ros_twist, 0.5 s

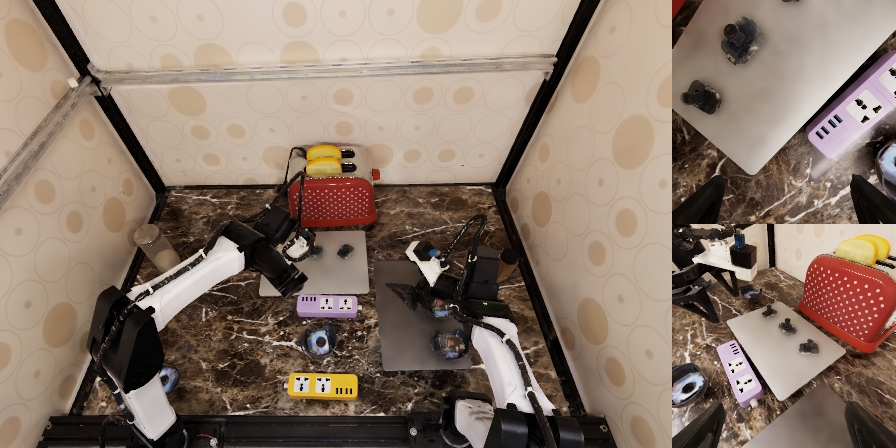R 293 -214 191, 59 74 -32, 78 -62 0, 86. L 337 58 127, 24 -16 -96, -76 -64 -8, 92. Camera -110 -72 903, 61 0 -79, -4 -100 -3

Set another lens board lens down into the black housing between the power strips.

right_twist: {linear: {x: 0.000, y: 0.000, z: 0.000}, angular: {x: 0.00, y: 0.00, z: 0.00}}
right_gripper: {position: 0.087}
left_twist: {linear: {x: 0.111, y: 0.057, z: -0.027}, angular: {x: -0.21, y: -0.19, z: 0.38}}
left_gripper: {position: 0.093}
